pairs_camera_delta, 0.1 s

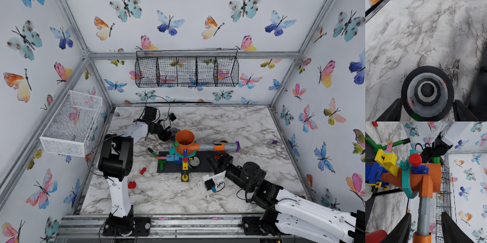R 113 148 708, -72 -45 53, -6 -72 -69, 46. L -66 60 974, 63 19 76, 47 68 -56, 67. Camera 881, 0 -63 -77

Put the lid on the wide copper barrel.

R: position x=+0 y=+0 z=+0 rotation rx=+0.0 ry=+0.0 rz=+0.0 grip=+1 | L: position x=+6 y=-5 z=+3 rotation rx=+0.8 ry=+0.0 rz=-0.5
